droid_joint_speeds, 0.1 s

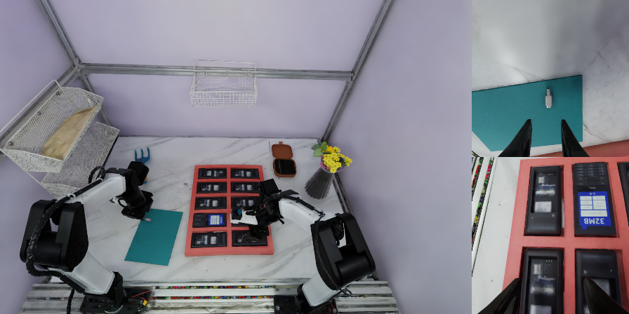R joints 22 93 52 -41 -37 -71, 231 -101 62, -12 60 -79, 99 11 -7, 66. L joints -3 94 62 -58 -1 -80, 278 286 60, -1 0 -100, 97 -23 -1, 31. Camera -98 -54 862, 65 0 -76, 3 -100 3

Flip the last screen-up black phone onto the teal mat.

[0.29, 0.21, 0.27, 0.14, 0.18, 0.36, 0.29, 0.00, 0.00, 0.00, 0.00, 0.00, 0.00, 0.66]
